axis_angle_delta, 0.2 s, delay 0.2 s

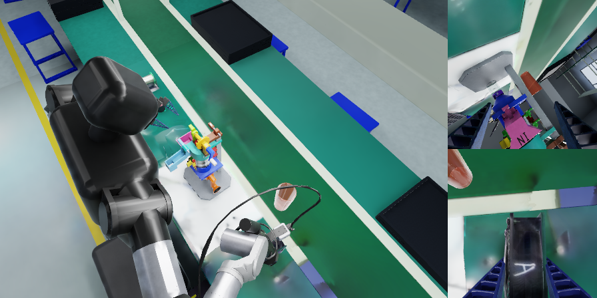R 308 -413 156, 49 -5 -87, -8 -100 1, 43. L 283 286 165, 48 -68 -55, 83 14 55, 75. Camera 26 -536 1228, 29 45 -84, 83 -55 0

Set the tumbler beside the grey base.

right position: 0.2 5.4 0.3; rotation: -0.03 -0.28 0.96 2.0; gripper: 2.4
left position: 0.1 1.9 -0.7; rotation: 0.79 -0.58 0.19 8.7; gripper: 7.5
